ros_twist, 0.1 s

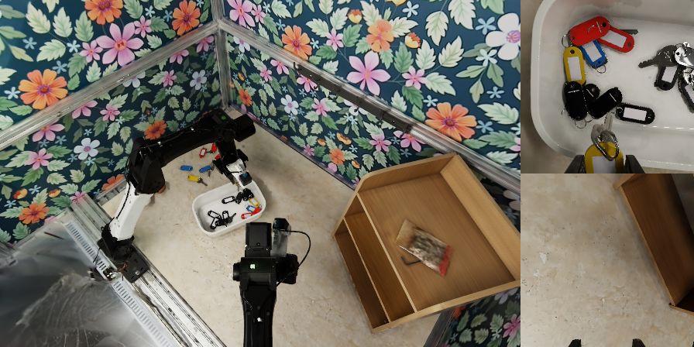R 292 -155 214, 55 -17 -82, 38 -82 43, 33. L 421 183 133, -6 -27 -96, -97 26 -1, 23. Camera 60 -259 1010, 41 37 -83, 67 -74 0

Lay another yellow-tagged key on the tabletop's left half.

right_twist: {linear: {x: 0.000, y: 0.000, z: 0.000}, angular: {x: 0.00, y: 0.00, z: 0.00}}
right_gripper: {position: 0.034}
left_twist: {linear: {x: 0.130, y: 0.248, z: -0.004}, angular: {x: -0.01, y: -0.16, z: 1.31}}
left_gripper: {position: 0.019}
